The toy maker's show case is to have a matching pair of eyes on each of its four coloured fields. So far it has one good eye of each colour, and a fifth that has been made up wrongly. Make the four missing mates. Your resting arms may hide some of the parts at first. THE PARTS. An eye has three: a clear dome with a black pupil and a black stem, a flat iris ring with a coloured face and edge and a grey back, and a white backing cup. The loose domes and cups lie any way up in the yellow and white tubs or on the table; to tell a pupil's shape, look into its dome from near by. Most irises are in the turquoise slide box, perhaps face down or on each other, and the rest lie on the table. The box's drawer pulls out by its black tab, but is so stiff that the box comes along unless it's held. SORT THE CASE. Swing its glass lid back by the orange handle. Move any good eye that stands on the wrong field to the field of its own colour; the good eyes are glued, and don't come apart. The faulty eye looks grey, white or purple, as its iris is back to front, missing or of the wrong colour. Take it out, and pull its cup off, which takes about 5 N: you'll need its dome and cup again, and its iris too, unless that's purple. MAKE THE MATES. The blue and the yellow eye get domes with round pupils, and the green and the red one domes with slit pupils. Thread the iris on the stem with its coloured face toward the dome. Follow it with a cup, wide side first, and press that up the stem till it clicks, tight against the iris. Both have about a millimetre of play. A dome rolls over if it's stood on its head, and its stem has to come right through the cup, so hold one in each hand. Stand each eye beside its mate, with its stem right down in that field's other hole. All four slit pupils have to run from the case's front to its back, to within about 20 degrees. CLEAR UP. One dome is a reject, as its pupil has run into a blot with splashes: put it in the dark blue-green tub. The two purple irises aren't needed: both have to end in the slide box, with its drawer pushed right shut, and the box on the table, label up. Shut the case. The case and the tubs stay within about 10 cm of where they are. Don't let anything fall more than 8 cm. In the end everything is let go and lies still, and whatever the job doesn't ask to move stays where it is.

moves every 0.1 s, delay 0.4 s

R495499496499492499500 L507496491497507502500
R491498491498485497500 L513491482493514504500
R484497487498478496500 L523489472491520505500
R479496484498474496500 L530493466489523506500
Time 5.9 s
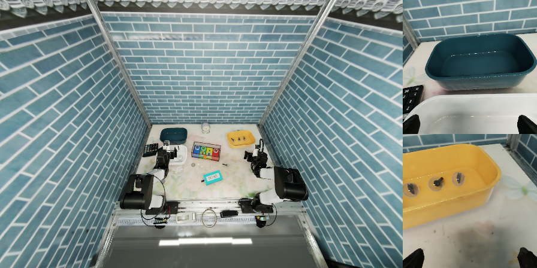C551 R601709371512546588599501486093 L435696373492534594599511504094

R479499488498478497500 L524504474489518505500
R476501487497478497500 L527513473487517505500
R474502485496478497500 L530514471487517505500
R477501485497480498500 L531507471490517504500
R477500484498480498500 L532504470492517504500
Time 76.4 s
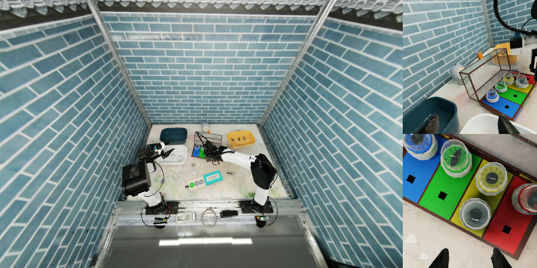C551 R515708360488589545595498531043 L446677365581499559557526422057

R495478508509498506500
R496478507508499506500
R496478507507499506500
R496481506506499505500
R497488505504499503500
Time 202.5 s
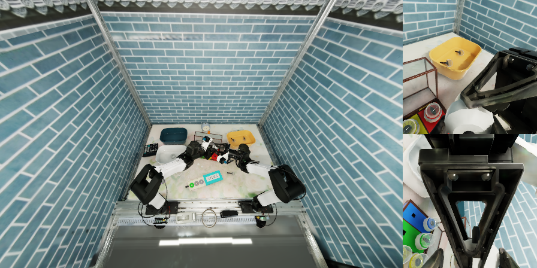C551 R521675359409507540508407535054 L523675359584526548554474420040

R515514493496499499500
R516514494496500499500 L499502500
R513513494496499499500 L499502500
R507511494478500508500
R503511494459501518500
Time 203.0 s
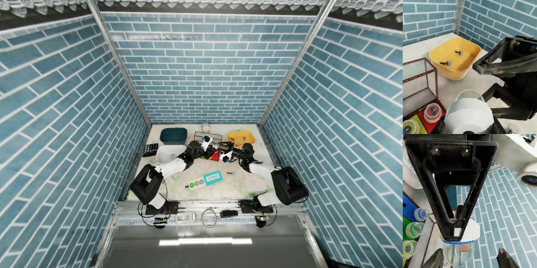C551 R527672361411504545510405530054 L523675359584526548554474420040

R501512495442502526500
R501514495433503531500
R501514496428504533500
R502514496426504534500
R502513497426504534500
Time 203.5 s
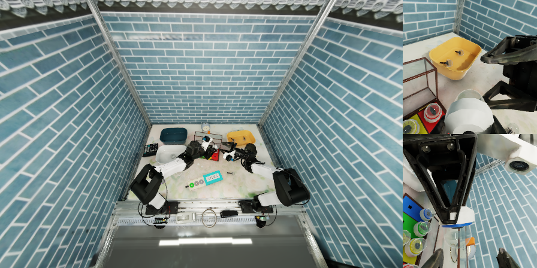C551 R532672361411504545519413545054 L523675359584527548554474420040

R501513497426504534500
R501513497425504534500
R501513497425504534500
R501513497425504534500
R501513497425504534500
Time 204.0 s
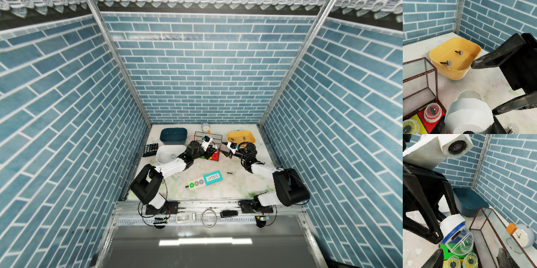C551 R532672360411504544542472587054 L523675359584527548554474420040

R501513497436502525500
R501513498447499516500
R501511499456497510500
R501507501462495506500
R500508499464494504500
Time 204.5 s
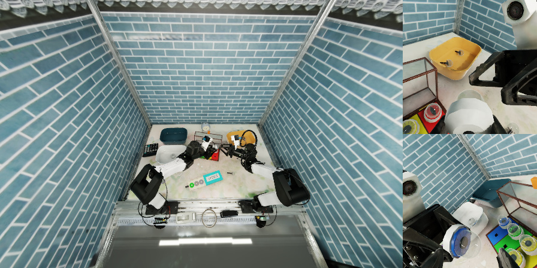C551 R532672360410505544538559571054 L523675359584527548554474420040

R500511497465493503500
R500514496465493503500
R500517495464493503500
R500519496463493502500
R500519496463493502500
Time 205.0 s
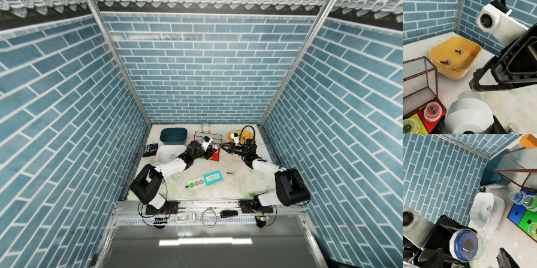C551 R532672362408513536525592530054 L523675359583527548554474420040

R500518496463493502500
R500517495463493502500
R500517494463492502500
R500516493463492503500
R501516492463492503500
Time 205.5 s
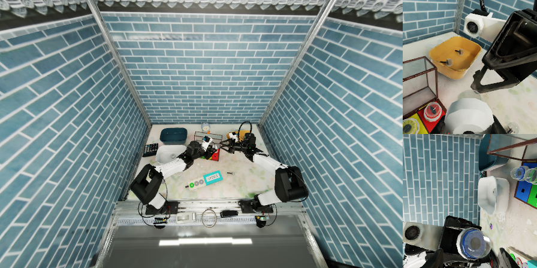C551 R532671363405520524521598500054 L523675359583527548554474420040

R501515491463493503500
R501514491463493503500
R501512491464492503500
R501512491464492504500
R502511489464492504500
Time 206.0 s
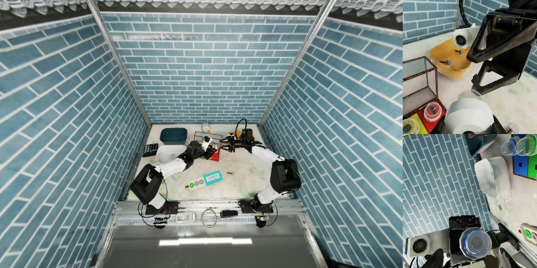C551 R531672364403524508520593468054 L523675359583527548554474420040

R502511486471494504500
R502509486479497503500
R502507486485498503500
R501505490489499502500
R501505492491499502500
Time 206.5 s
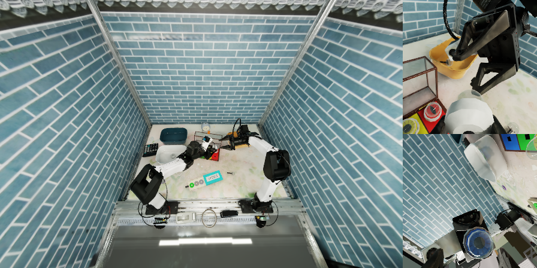C551 R531674366403522493522578441054 L523675359583527548554474420040

R501505494492499502500
R501505496493500502500
R501506498494500501500
R500504499497500501500
R500504499
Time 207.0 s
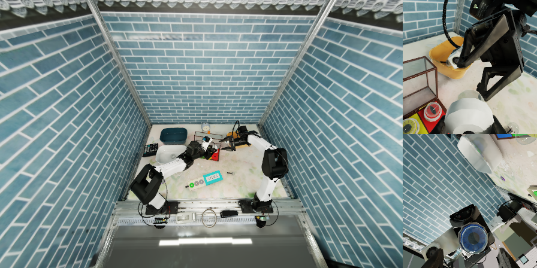C551 R531674363403521489523572434054 L523675359583527548554474420040

R500503499
R500502499
R500502499
hold
hold
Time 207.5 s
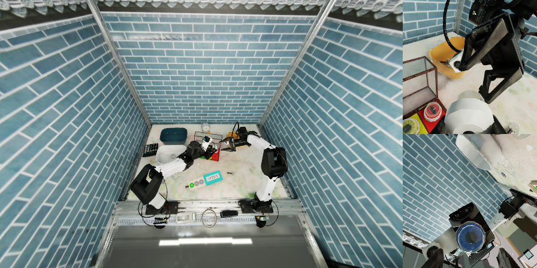C551 R532675363402518488522569431054 L523675359583527548554474420040

hold
hold
hold
R494500500500500499500
R490499499
